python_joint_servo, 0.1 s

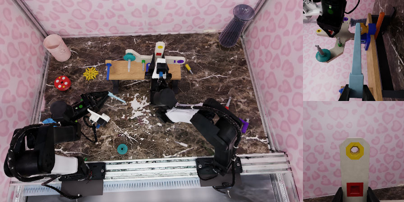R joints 47 114 55 85 50 -16, 418 -48 263, 96 -8 26, -6 -99 -9, 32. L joints 5 92 15 76 63 90, 306 178 163, 53 -85 0, -1 0 -100, 17. Camera 5 -2 879, 34 -1 -94, -4 -100 0
right.servo_j([0.818, 1.985, 0.964, 1.485, 0.865, -0.273])
right.gripper.move(0.032)
left.servo_j([0.088, 1.599, 0.269, 1.329, 1.091, 1.575])
left.gripper.move(0.017)

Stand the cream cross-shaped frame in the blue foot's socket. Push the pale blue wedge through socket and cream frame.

right.servo_j([0.820, 1.970, 0.990, 1.344, 0.856, -0.284])
right.gripper.move(0.028)
left.gripper.move(0.001)
